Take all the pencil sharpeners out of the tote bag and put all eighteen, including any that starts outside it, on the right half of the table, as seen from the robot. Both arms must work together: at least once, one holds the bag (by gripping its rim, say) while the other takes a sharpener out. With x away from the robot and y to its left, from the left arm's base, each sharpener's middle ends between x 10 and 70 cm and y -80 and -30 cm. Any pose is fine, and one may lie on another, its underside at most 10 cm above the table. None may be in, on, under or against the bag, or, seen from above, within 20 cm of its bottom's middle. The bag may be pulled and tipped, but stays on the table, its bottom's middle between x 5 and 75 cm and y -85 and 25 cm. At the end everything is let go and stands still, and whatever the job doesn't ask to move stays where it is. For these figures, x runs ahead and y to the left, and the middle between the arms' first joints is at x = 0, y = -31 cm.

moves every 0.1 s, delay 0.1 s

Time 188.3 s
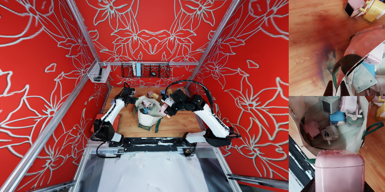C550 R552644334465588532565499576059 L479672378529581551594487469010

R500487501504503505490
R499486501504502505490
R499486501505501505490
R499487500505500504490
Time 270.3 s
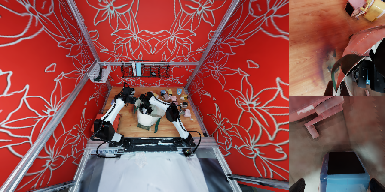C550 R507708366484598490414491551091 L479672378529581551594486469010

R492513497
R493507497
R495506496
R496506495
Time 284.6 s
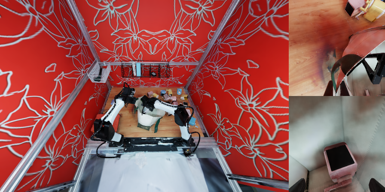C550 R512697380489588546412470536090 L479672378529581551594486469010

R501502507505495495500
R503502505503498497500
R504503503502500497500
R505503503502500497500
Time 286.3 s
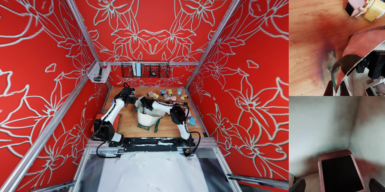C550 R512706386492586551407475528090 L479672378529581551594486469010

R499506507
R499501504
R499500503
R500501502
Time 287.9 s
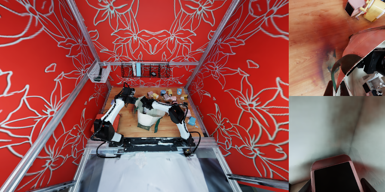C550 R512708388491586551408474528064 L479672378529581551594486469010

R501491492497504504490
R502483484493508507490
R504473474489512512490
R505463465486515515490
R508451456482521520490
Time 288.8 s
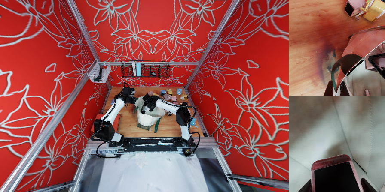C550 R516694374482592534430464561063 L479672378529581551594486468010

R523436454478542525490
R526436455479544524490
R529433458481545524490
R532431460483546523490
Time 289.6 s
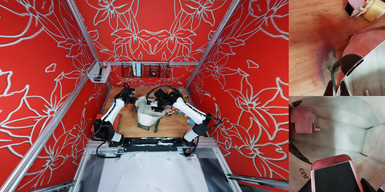C550 R534660350468591525514478597063 L479672378529581551594486468010

R545441465489545521490
R541449468491540520490
R537456472492535518490
R525472481495525513490
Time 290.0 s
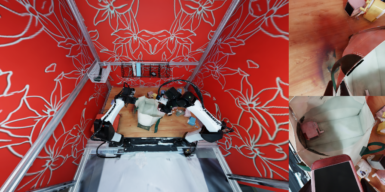C550 R546645340464588531553492584063 L479672378529581551594486468010

R515483490497516508490
R507490496499509505490
R504491499501505504490
R502490500502504505490
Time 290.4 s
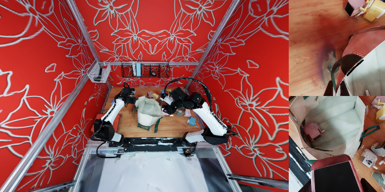C550 R550642336464588531565500576063 L479672378529581551594486468010

R502490501503503505490
R501490501503503504490
R501490500504501504490
R500491500503501503490
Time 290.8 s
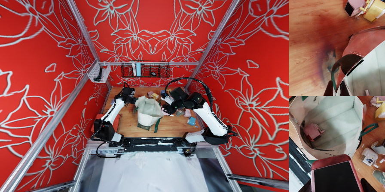C550 R550641336464588532567501574063 L479672378529581551594486468010

R499494500502500502490
R498498501
R498501502
R498502501
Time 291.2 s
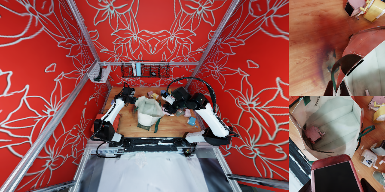C550 R551639336462586534568501573063 L479672378529581551594486468010

R499502501
R499502501
R499502501
R499502500
R499502500
R500502501
R500502501
R500502501
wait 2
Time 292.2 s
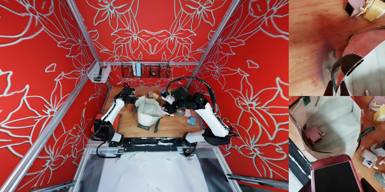C550 R550639336462586534568501573063 L479672378529581551594486468010

hold
R514501498501504501490
R527501496503508502490
R549505493505516503490
R565505490508522505490
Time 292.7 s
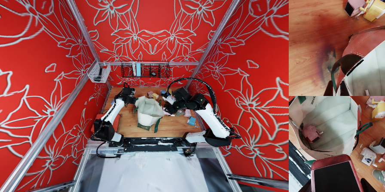C550 R555641336463586536571501570063 L479672378529581551594486468010

R571515490510528506490
R569526492511531505490
R561540495511532504490
R554548500512533504490
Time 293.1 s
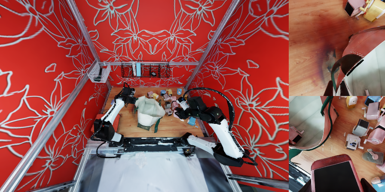C550 R578648330473580553588499547063 L479672378529581551594486468010

R551550502513533504490
R550550504514534504490
R546546506515531503490
R542544506515528503490
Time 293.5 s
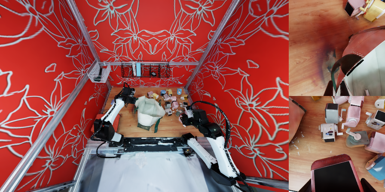C550 R595669327494575566599498512063 L479672378529581551594486468010

R531541510513519502490
R520538512512511501490
R505533515510501500490
R498529517509496500490
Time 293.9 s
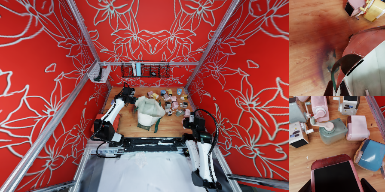C550 R606688326513571570598499483063 L479672378529581551594486468010

R496521516507496500490
R497515515507497500490
R498510513507498499490
R499510512507498499490
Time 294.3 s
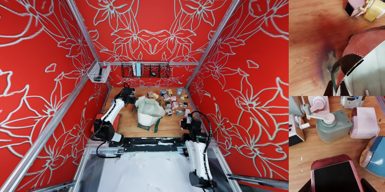C550 R606698329511570571599499485063 L479672378529581551594486468010

R499512511506498500490
R499513510505499500490
R499507509505499500522
R499500508505499500522
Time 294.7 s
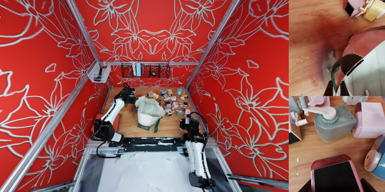C550 R605703330511569572599500486063 L479672378529581551594486468010

R499495507505499500519
R499497504503499500500
R499500502
R498501501
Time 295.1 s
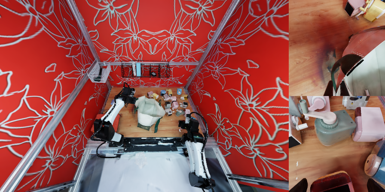C550 R606703332511566574599499486084 L479672378529581551594486468010

R498490495
R497479490
R497461487
R497447486
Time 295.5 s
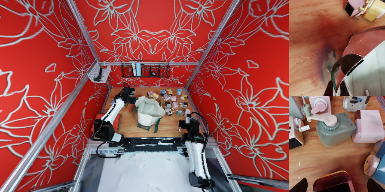C550 R605699332511565576599500486084 L479672378529581551594486468010

R489441489495495500500
R481442492490490500500
R467447497484482499500
R462452499481479497500
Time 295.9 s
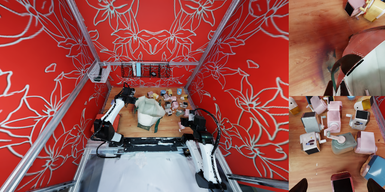C550 R600677331502564577600500498084 L479672378529581551594486468010

R457457500479476495500
R456460499478475494500
R453464499480475494500
R448468498481474494500
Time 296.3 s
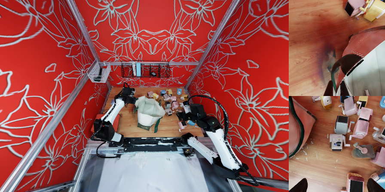C550 R584658335482576563596498529084 L479672378529581551594486468010

R441478497484474494500
R438483498486474494500
R436492499489477494500
R435495502491479494500
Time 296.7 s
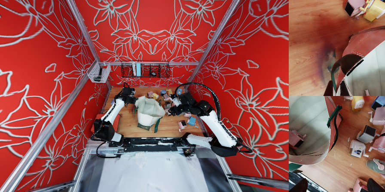C550 R563648339470584545583499556084 L479672378529581551594486468010

R435496502494480495495
R436496505495481496495
R446498504496484496500
R454499502496486496500
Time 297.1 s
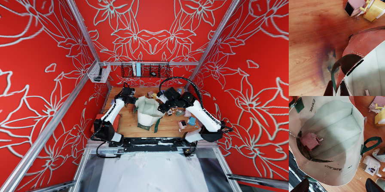C550 R539645343464587534569500572080 L479672378529581551594486468010

R476501497496490496500
R492502494496494496500
R504504492496497496500
R505504493497498496500
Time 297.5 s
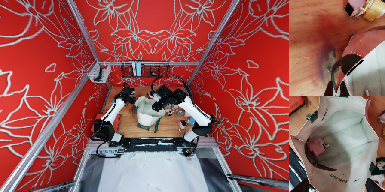C550 R530644345462587530562500578080 L479672378529581551594486468010

R503504494497498497500
R503503494497498497500
R502503495498499498500
R501503497
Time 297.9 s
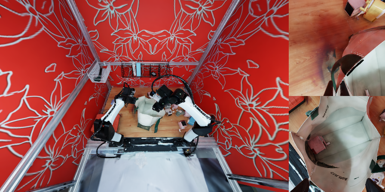C550 R531644344463588529562500579080 L479672378529581551594486468010

R500504498
R500503499
R500503500
R500503500
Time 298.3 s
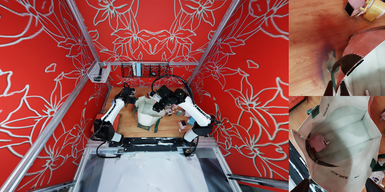C550 R531645343463589528561501579080 L479672378529581551594486468010

R499502500
R499502500
R500502501
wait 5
R498505501497501500486
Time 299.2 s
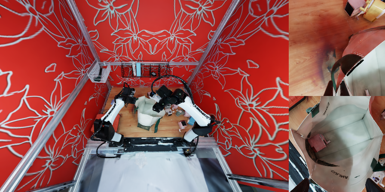C550 R531645343464589527561501579080 L479672378529581551594486468010

R496510501495503499486
R492523501488507498473
R489535500482511497479
R484551500474518496490
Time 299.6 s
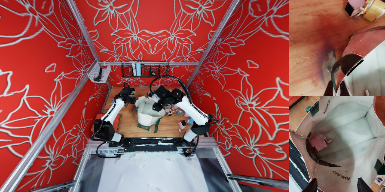C550 R529649343466591523563504578051 L479672378529581551594486468010

R481561499468523495500
R479566500466528494500
R478566501466532494500
R478564501468535494500
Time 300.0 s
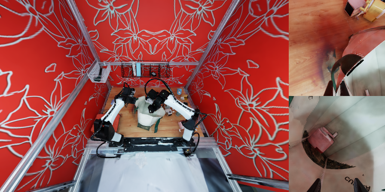C550 R522669344477597499578519560046 L479672378529581551594486468010

R477562502469538493500
R476561504473540490500
R475561506476542488500
R476552508485538487500
